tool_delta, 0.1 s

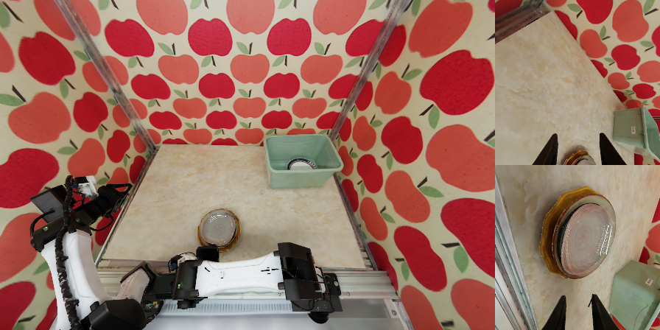R -122 657 143, 2 77 64, 0 -64 77, 26. L -439 527 315, 14 49 86, 60 -73 32, 40. Camera 793, 0 77 63, 100 0 0

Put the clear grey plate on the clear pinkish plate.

R500500500500500500499 L500500500500500500499
